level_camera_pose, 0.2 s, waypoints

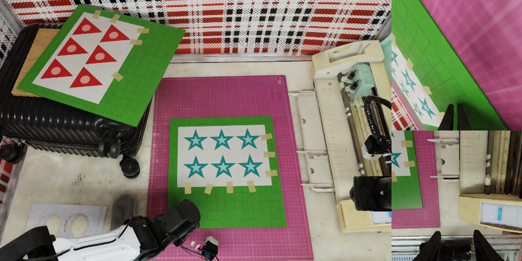R 343 694 196, 0 97 25, 100 0 -1, 43. L -38 875 196, 39 81 44, -56 59 -58, 4. Camera 902, -3 89 46, 100 4 0
R586673299500597525600500499043 L490719299539581544444559442004

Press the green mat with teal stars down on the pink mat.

R586673299501597524600500498042 L493715299546577544444564447003
